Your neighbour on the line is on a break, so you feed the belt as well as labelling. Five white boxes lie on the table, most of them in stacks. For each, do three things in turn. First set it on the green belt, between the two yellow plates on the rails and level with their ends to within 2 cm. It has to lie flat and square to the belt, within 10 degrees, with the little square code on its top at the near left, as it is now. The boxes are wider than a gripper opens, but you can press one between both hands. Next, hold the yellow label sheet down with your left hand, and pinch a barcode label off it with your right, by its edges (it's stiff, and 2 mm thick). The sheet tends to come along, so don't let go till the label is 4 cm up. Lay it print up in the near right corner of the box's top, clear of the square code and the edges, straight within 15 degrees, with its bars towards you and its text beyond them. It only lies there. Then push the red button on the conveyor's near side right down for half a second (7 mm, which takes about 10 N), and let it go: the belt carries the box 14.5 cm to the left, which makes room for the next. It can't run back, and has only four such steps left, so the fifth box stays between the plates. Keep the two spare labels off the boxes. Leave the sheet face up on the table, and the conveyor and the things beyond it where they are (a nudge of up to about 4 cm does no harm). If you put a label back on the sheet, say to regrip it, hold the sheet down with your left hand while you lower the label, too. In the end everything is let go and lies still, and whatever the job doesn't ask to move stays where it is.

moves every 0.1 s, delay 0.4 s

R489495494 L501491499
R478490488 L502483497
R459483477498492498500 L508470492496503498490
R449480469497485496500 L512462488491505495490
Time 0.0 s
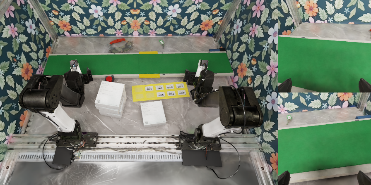C561 R578691385506538592599507491093 L412692389476529593597508523093

R440483461493475492490 L521463481482509492478
R434491455488466487490 L527473474474513489483
R429496452485460483488 L532491464465515488475
R424493452485455482493 L535503457460516487483
R422491451486453482490 L538508451458517487475
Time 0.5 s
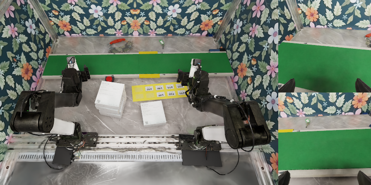C561 R563682380494534594600506504091 L413679387478528593598506521080

R423492448486452481493 L539504448460517486483
R424492446487452481490 L539500445462517486475
R425492446488452481494 L540496443464516486483
R427492445489452482491 L541497443465516486479
R429491445489452483493 L541500443466515487488
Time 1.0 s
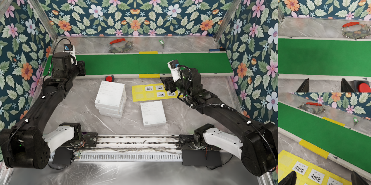C561 R532673365455547576584494554073 L423665379499556583600498502040

R438492450491462487494 L535507447472511490488
R446492453493472490500 L531510453480507492500
R463497462495484493500 L520513465487503495500
R474499472497492495500 L511512477493500497500
R488500486498498497500 L503510486496499498500
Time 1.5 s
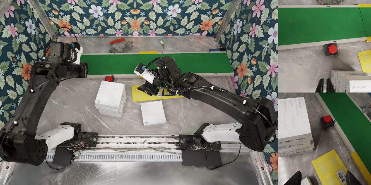C561 R499667349432565533537492593060 L437660362523581554597482486002

R496500495 L501506492497499499500
L501501495
R500497501 L501500496
R499497500 L501500496
R499498500 L500500496
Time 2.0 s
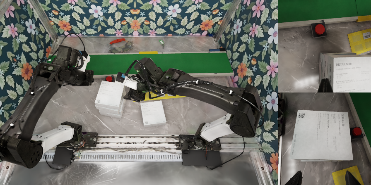C561 R484666338431571516516494598059 L444664352529586541596476484000

L500500496
L500500497
L501500498
hold
hold
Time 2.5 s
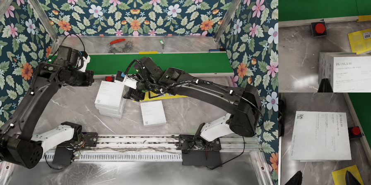C561 R484665338432571517518494598059 L444664352529586541596475484000

hold
hold
R498509500 L502510501
R496518500 L504519501
R495528501 L505527503
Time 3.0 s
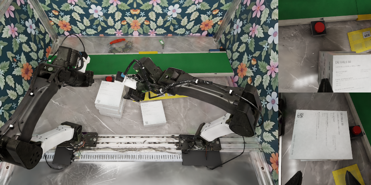C561 R484665338432572516518495598059 L444664351529587541596475485000

R495536501 L506525507
R495536501 L506522511505499499500
R493532502 L506521513506499499500
R492522502 L506513512506499500500
R491514503 L507505512506499500500
R491506503 L508497512506499500500
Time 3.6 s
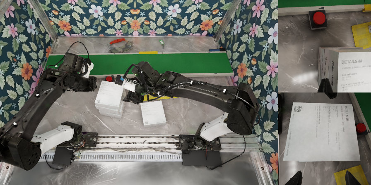C561 R483673338433573515517496598059 L445674349530589536595474485000

R492503502 L506497510505498500500
R492502502501500502500 L506498508504499500500
R492499502502500503500 L506498506503500499500
R488493502503499506500 L509497506503501497500
R485489503503499507500 L512496505503502496500
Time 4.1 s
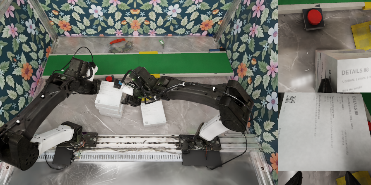C561 R480680338433572515517495598059 L449679350532587537595473483000

R481484503504498509500 L516494504502504494500
R478480504504497511500 L520493503502505492500
R479479503504497511500 L519493504502505492500
R479478503505497511500 L518493504502505492500
R479478503505497512500 L518493504502505492500
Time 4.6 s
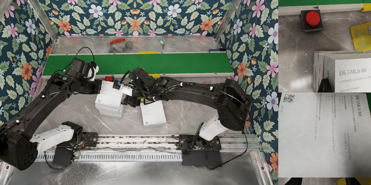C561 R480681338433573516518495598059 L450679350531587538595474483000

R479478503505497512500 L518493504502505492500
R479478503505497512500 L518493504502505492500
R479478503505497512500 L518493504502505492500
R479478503505497512500 L518493504502505492500
R479478503505497512500 L518493504502505492500
R480467504505497511500 L520486505502505492500
R482457506505497511500 L521479506502505492500
R488450512505497511500 L527472512502505492500
R493447518505496513500 L532466518502505492500
R502449527506494514500 L541468526503504492500
R508451532506491514500 L547473530502502492500
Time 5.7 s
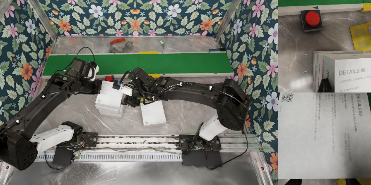C561 R480681338435574515518496598059 L450679350531587538595474483000

R515457538507488514500 L554481536501501492500
R520462543508487514500 L559485542502500491500
R522467547509486515500 L563489546502499491500
R523471548509484514500 L564490547502498491500
R521476548509483513500 L564491547503497492500
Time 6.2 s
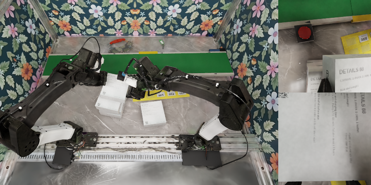C561 R487676346437577513520499598059 L458672358530587539595475483000

R521478547508483513500 L565491546503498492500
R521480545508483513500 L566492545503498492500
R521480544507483514500 L568493544502499492500
R517487543506483514500 L566500544502499491500
R513495541505482514500 L563507543501499492500
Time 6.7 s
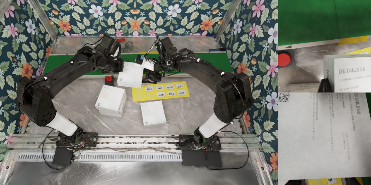C561 R506673366435576510515500599059 L476672376528587541596474489000

R503508539503482513500 L555521540500499492500
R497517537502483513500 L549530540500500493500
R487525533502486513500 L542538538501502492500
R481528531502488514500 L538540540502504491500
R476523526503491515500 L534535538503505490500
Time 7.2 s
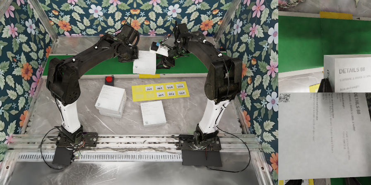C561 R523676388434575507508497600059 L492674396525586545596474496000

R474519524503492516500 L533529537505506490500
R473509516503493516500 L534519528505507489500
R473503510503493515500 L534512522506508489500
R474499502502493515500 L534507515506508489500
R475498498502493515500 L535506510505508489500
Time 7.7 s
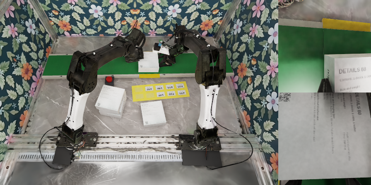C561 R528694404435576501500499600059 L496693409520588543597477503000

R475499495501493515500 L535507508505508489500
R475502493500493514500 L535511505504508489500
R475502490499493514500 L535510503504508490500
R475501488498493513500 L535508501503509490500
R475501487498493513500 L535507500502509491500
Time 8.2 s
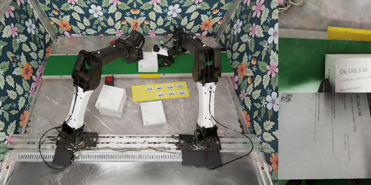C561 R527701410434575503500496600059 L496700415520587545597476503000

R475501487497493512500 L535508499502509491500
R475501487497493512500 L534508499502509491500
R475501487497493511500 L534507499502508491500
R475501487497493511500 L534507499502508491500
R475501487497493511500 L534508499502508491500
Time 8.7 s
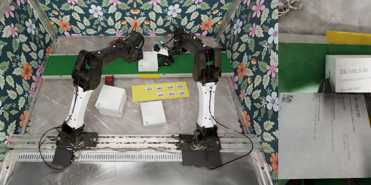C561 R528701411433574505500494600059 L496701417521586546597475503000

R489499493499497506500 L513502501501503496500
R502497500500500500500 L492496503501498501500
R505495501501501500500 L492492503
R508492501501501500500 L492487503502498501500
R514485500500500501500 L492477502
R519478499498499503500 L493467501501499500500
R524472498497498504500 L493456501
R527473493495497505500 L494447503502500499500
R525481477492496505500 L494448495
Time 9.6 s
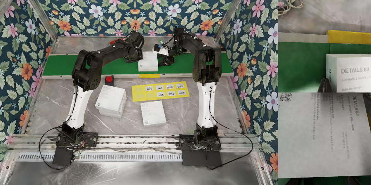C561 R528701412433574506500493600059 L496701416520587546597476503000

R522489464490496505500 L494453486
R525498445490495501500 L497471463498502502500
R530495432493496498500 L500488446496504504500
R536492425497495492491 L506507427488511510500
R541494426500495486491 L510517421482516515500
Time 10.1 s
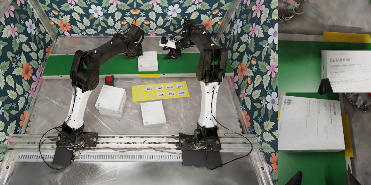C561 R537690415432573509501489599059 L495690415521587545597475503000

R542506428501494481489 L509522423479519518500
R543519427499493479494 L505528421477521520500
R539526434498494481493 L502533428478520519500
R535529442499494483500 L500538435480518518500
R526526457500496489500 L498541451485511515500
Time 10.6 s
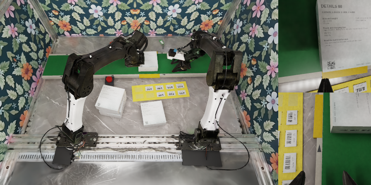C561 R548692389439579499497499600049 L498688391518593531598483493000

R518523467501497493500 L495541464490506511500
R510519480501498497500 L496533479494502507500
R505516485 L498527490497501504500
R503509490 L501517499
R502505490 L501514501
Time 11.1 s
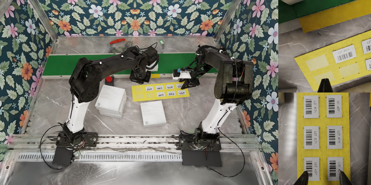C561 R559701367456590494493503600042 L501697366505600508596497473000

R502502489 L499512500
R501501487497498501500 L498511499
R501501485497498501500 L497511499499499503500
R501501485496499501500 L497511498499499503500
R501501486497499501500 L497509498499499503500
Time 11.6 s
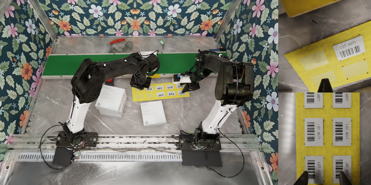C561 R561706366459591497492500600042 L501703363503600506596499471000

R501498491 L497506499
R500497494 L498502501
R499498496 L498500502
R499499497 L498499501
L498499501
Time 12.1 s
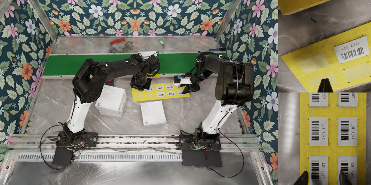C561 R561707363459591495491501600042 L501705362501600504596500472000

L498499501
hold
hold
hold
R499502501 L500505500
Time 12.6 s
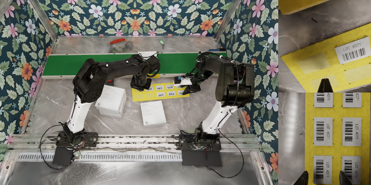C561 R561706362459591494490502599042 L501705362501600505596501472000

R499504500 L500511501
R499507500 L500515500
R499508501 L501515501
R499509503501501500500 L501513501
R499509505 L501509501500500500500
R499509505 L501506501
R499508505 L501504501
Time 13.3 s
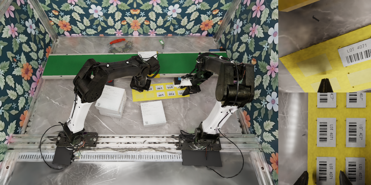C561 R561707361458590493490503599042 L500708362499600504596502472000

R498508504 L502502502
R498509504 L502501502
R498509503 L502501501
R498509503 L502501501
R499509503 L502501501
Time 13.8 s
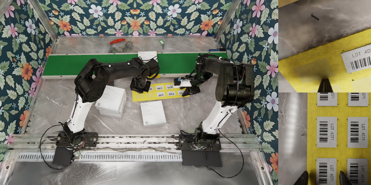C561 R561709361458591494490502600042 L500711362499600504596502472000

R499509503 L502501501
R499509502 L502501501
R498509502 L502501501
R498508502 L502500501
R499508502 L502500501
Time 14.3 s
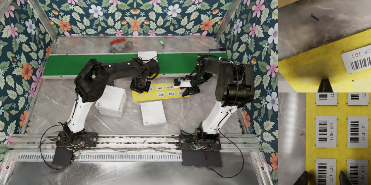C561 R561709361458591495490501600042 L500711362499600504596502472000

R499508502 L501500501
R499506502 L501500501
R499504502 L501500501
R500502502 L501500501
R500502502
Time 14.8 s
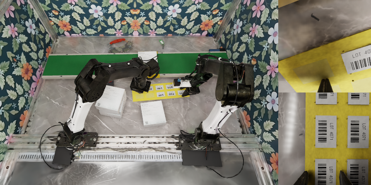C561 R561710361458591495490501600042 L500711362499600504596502472000

R500502501 L501500501
R500502501
R500502501
R500502501
R500502501
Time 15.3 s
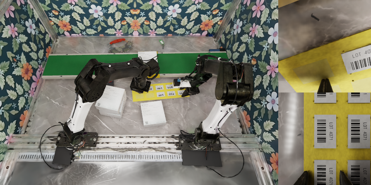C561 R561711361458591494491502600041 L500711362499600504596502472000

R500502501
R500502501
R500502501
R500502501
R500502501
R500502501
R500502501
R500502501
R500502501500500499489
R500502501500500499489
R501502500499500499486
R501502499499500499491
R501501499499499499494
R501501499499499498495
R501495499499499499495
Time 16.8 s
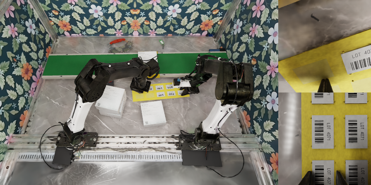C561 R561711362457590495492501600030 L500711362499600504596502472000

R501490499500499499505
R501476499
R501462499
R501456499
R501455498
R500467494
R500478493
R500485493
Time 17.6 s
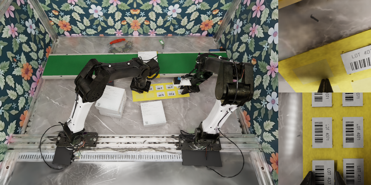C561 R561707363457590495492502600029 L500711362499600504596502472000

R500486495
R501487498
R501487499
R500488500
R501491500
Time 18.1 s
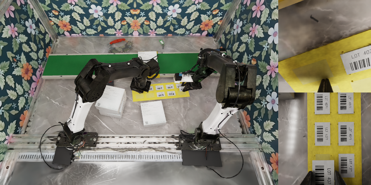C561 R561701362457590494492503600029 L500711362499600504596502472000

R501496499
hold
hold
hold
hold
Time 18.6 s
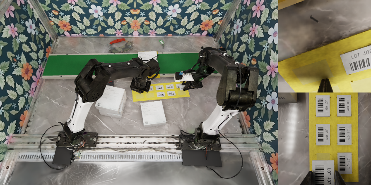C561 R561697362457590495492502600029 L500711362499600504596502472000

hold
R491496508 L500499500
R483490516 L500497500501500499500
R467484530501502500500 L500484500
R458484537500504500500 L499472501
R448487544499507501500 L482457507
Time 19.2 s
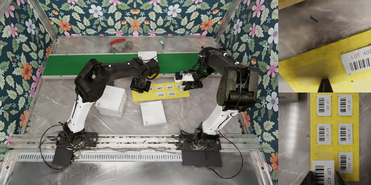C561 R561697362458591495492502600029 L500711362499600504596502472000

R444488548499509501500 L464443512
R442492552499510501500 L437441517502501500500
R441495554499511500500 L419444521
R446503550499511500500 L409461518501502501500
R452509546498511500500 L409476515499503502500
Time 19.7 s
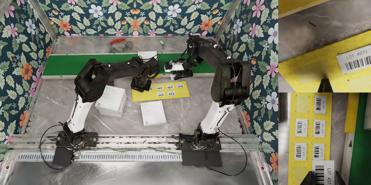C561 R546688377458591500488494599029 L500708364501600506596501472000

R465518534497509499500 L420489509498505502500
R475523527497508499500 L434493509499506500500
R487527516496506499500 L457496504500507499500
R492527511497505499500 L473498501501507499500
R496521508498504500500 L489494497501506498500
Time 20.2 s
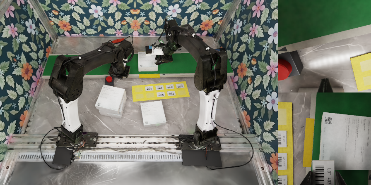C561 R523684398457590507493489599029 L470696377501599510597501477000

R496515508499503501500 L497490494500505498500
R496513507 L500486493500503498500
R496513506 L499486492
R496513506 L499486492
R496513506 L498486491
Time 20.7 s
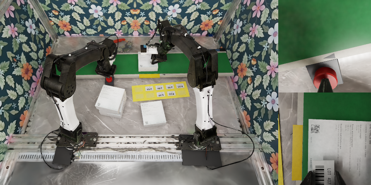C561 R519689402459591506497492600029 L454700382500600510596502474000

R497512505 L498487491
R497507503 L498491493
R498502502 L498497495
L498500497
hold
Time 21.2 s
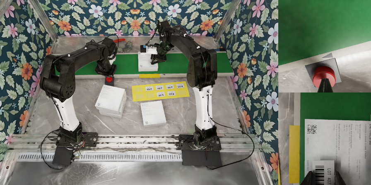C561 R518692403459591506498492600029 L455697381502599511596501472000

hold
R499500498
R500500498 L500500502
L500500502
L501500502
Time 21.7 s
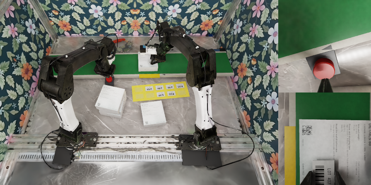C561 R518692404458591507499492600029 L454696380502600509596501472000

L501500502
L501500502
hold
hold
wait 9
R502501498
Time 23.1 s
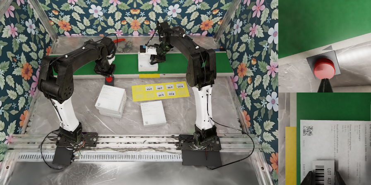C561 R518692404458590507499492600029 L454696380502600510596501472000

R503503495501499500500
R503501496
R502494501
R502494500
R502494500
R502494500
R502493500
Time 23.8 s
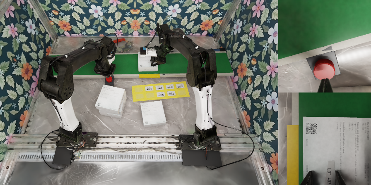C561 R518695402458591506499493600028 L454696380502599510596501472000

R502494500
R501494500
R501495500
R500495501
R500495501
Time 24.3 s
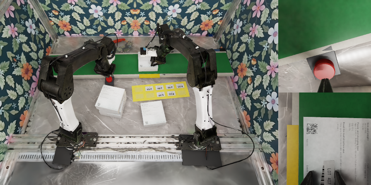C561 R518694402458590506498493600028 L454696380502599510596501472000

R500496501
R500496502
R500497502
R499498503
R499498502
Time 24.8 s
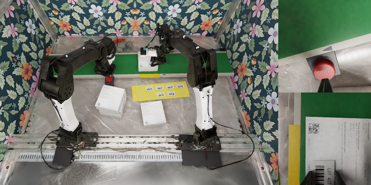C561 R518694402458590506498493600028 L454696380502600510596501472000

R499499502
R500499503
R500499503
R500499503
R499498502
R499498502
R500499502
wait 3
R500502501 L500501501
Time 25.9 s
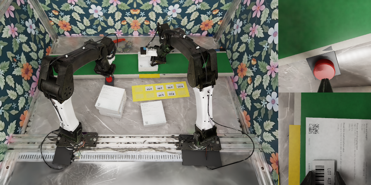C561 R518693402458590506498492600029 L454696380502600510596501472000

R501503502 L500502501
R501503502500500499514 L500502502
R501503501499500499508 L500502502
R501502500499500499516 L500501502
R501504499498500499509 L500501502
R503497497497500499511 L500501503
R504488496497500499505 L500501503
R505485497497500499506 L500501502
